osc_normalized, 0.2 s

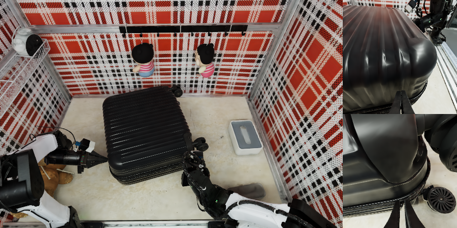R 236 -133 111, 86 28 -42, 20 -95 -23, 10. L 233 205 169, 7 -94 -32, -99 -9 5, 0. Camera -122 -67 885, 64 0 -77, -1 -100 -1

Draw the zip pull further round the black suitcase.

[-0.004, 0.008, 0.001, -0.004, -0.009, -0.002, 0.81, 0.000, 0.000, 0.000, 0.000, 0.000, 0.000, 1.00]
